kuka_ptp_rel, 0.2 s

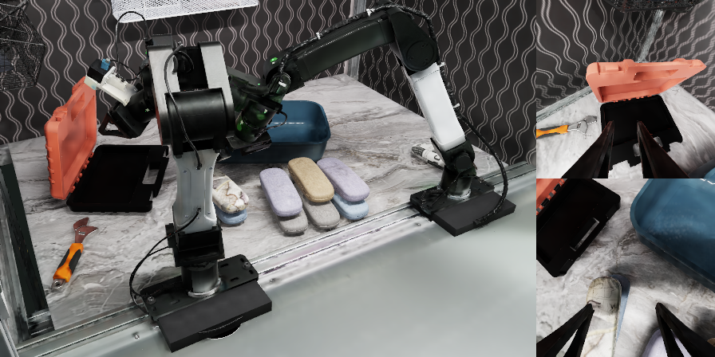R joints 66 120 95 -40 22 51, 263 122 105, 50 21 -84, 19 -97 -12, 81. L joints -13 71 48 -23 -43 -47, 336 350 200, 63 57 -53, 73 -66 16, 34. Camera -608 517 667, 73 -41 -55, -48 -87 1

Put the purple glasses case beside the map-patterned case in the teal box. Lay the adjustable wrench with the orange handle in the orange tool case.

R: PTP_REL {A1 2.39, A2 1.21, A3 3.51, A4 -9.75, A5 0.15, A6 10.41}
R: GRIP(81.5)
L: PTP_REL {A1 2.05, A2 -3.99, A3 -3.22, A4 -0.11, A5 5.87, A6 7.46}
L: GRIP(45.5)
